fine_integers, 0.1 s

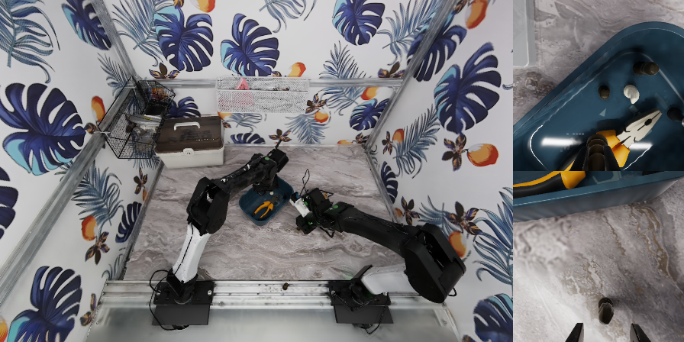R 247 -129 73, 34 25 -90, 58 -81 0, 34. L 392 20 99, 30 2 -95, 7 -100 0, 13. Camera -140 47 875, 63 1 -78, 0 -100 -1
24694,-12924,7300,-28002,-8961,-6242,3416,39187,1976,9856,-30915,-1064,-4746,1262

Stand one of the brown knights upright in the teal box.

24708,-12929,6945,-27977,-8970,-6322,3470,39219,1882,8939,-30914,-1003,-4659,0
